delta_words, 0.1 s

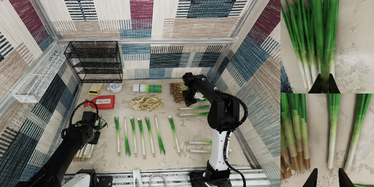R 324 724 497, 12 99 5, 11 3 -99, 36. L -297 722 250, -25 95 20, 95 27 -13, 13. Camera 798, -1 78 63, 100 1 0

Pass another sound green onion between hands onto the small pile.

R right 4 down 5 near 10 tipnear 3 cw 1 tipright 1 L down 1 near 1 tipaway 0 close 2
